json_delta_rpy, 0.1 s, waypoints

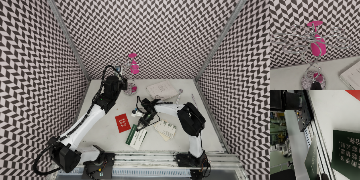R 168 50 101, -60 64 -48, 42 -25 -87, 1. L 405 148 376, 96 -17 -20, -18 -98 0, 0. Camera -99 52 871, 63 3 -78, 2 -100 -2

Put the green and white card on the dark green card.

{"right": {"position": {"x": 8.6, "y": -2.2, "z": -4.2}, "rotation": {"roll": 1.7, "pitch": -0.8, "yaw": -0.1}, "grip": 0.00}, "left": {"position": {"x": 2.9, "y": 1.9, "z": -5.6}, "rotation": {"roll": -0.3, "pitch": 1.4, "yaw": 2.2}}}
